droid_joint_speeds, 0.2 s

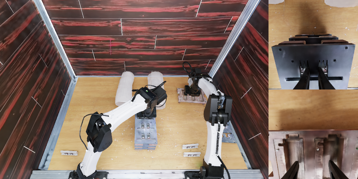R joints -3 137 118 -57 0 2, 523 -341 44, 25 -2 -97, -10 -99 0, 51. L joints -51 118 115 -80 -9 -50, 284 -2 156, 17 2 -98, -1 -100 -2, 12. Camera -111 57 890, 63 0 -78, 0 -100 -1

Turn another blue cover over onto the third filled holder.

[0.00, 0.00, 0.00, 0.00, 0.00, 0.00, 0.43, 0.00, -0.04, -0.08, 0.07, -0.02, -0.02, 0.70]
